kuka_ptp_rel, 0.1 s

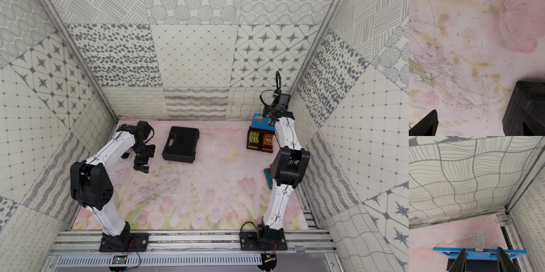R joints -11 124 118 -29 0 0, 605 -425 227, 80 -17 -58, -21 -98 0, 36. L joints -11 104 89 -75 2 -96, 326 235 122, -3 -6 -100, 100 -8 -2, 92. Camera -106 -40 878, 63 -1 -78, -1 -100 1

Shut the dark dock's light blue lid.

R: PTP_REL {A1 0.05, A2 1.37, A3 0.66, A4 0.79, A5 0.09, A6 -0.03}
R: GRIP(35.6)
L: GRIP(92.5)
